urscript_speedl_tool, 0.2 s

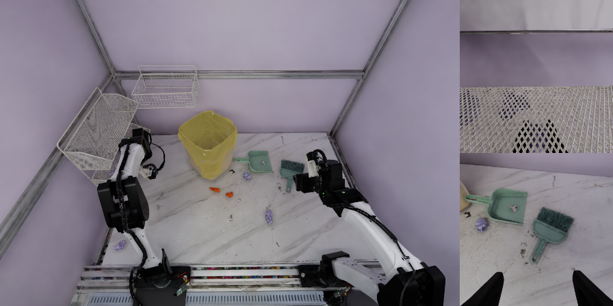R 304 715 455, -13 66 74, 98 0 18, 72. L -452 732 484, -72 69 -2, 1 -2 -100, 13. Camera 904, 0 78 63, 100 0 0

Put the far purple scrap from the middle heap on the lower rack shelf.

speedl(in_tool([0.000, 0.000, 0.000, 0.00, 0.00, 0.00]), a=5) # right
rq_move(55) # right
speedl(in_tool([0.002, 0.003, 0.002, -0.01, -0.01, 0.00]), a=5) # left
rq_move(255) # left
